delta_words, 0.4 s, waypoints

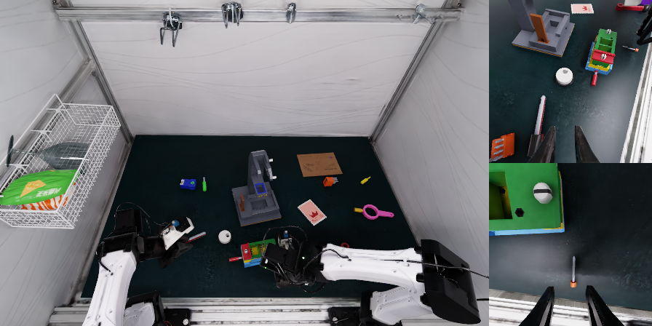R 137 820 241, -5 97 23, 99 1 17, 34. L -168 755 309, 67 65 37, 48 0 -88, 23. Camera 877, 1 77 64, 100 -1 0

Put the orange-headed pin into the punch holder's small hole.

R right 3 down 1 away 6 tipaway 1 cw 2 tipright 1 close 1 L right 0 open 1
